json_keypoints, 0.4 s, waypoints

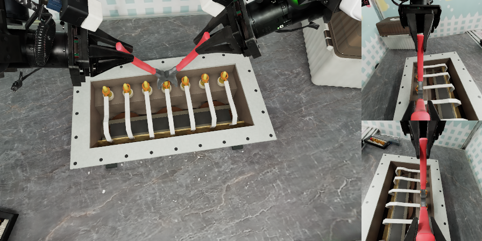R 400 -45 242, 2 86 -51, 98 8 17, 15. L 392 93 239, 11 -95 -28, -98 -7 -16, 15. Camera 102 23 565, 42 -5 -91, -9 -100 1
{"right": {"points": [398.2, -148.3, 302.3, 383.2, -46.1, 238.7, 417.6, -43.5, 244.5]}, "left": {"points": [378.7, 207.2, 273.0, 374.8, 91.8, 236.1, 409.4, 94.1, 241.8]}}

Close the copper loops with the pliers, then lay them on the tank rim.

{"right": {"points": [397.1, -135.5, 296.8, 389.9, -34.8, 231.1, 409.5, -33.1, 234.6]}, "left": {"points": [377.9, 196.7, 276.2, 381.5, 83.6, 235.1, 401.1, 84.7, 238.8]}}
